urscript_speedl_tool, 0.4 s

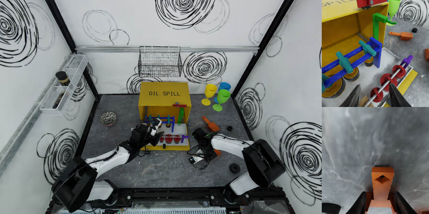R 293 877 343, 24 96 11, -43 0 90, 44. L 0 737 430, 61 42 67, 74 -1 -67, 43. Camera 901, 1 77 64, 100 -1 0

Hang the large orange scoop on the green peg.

speedl(in_tool([-0.001, -0.012, 0.011, 0.04, -0.02, 0.00]), a=5) # right
rq_move(130) # right
speedl(in_tool([0.000, 0.000, 0.000, 0.00, 0.00, 0.00]), a=5) # left
rq_move(135) # left
